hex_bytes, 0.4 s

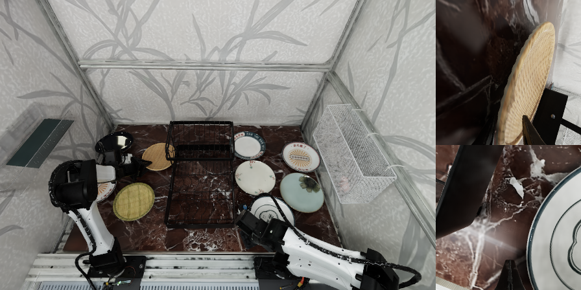R 134 852 244, -13 94 33, 92 -1 40, 0. L -340 860 572, 55 57 61, 36 -82 45, 30. Camera 883, 1 77 64, 100 -1 0

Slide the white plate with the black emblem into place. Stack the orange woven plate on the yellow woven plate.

7BE8E08308617C6778FFF7DE7B27EA81F7E47B8FFF
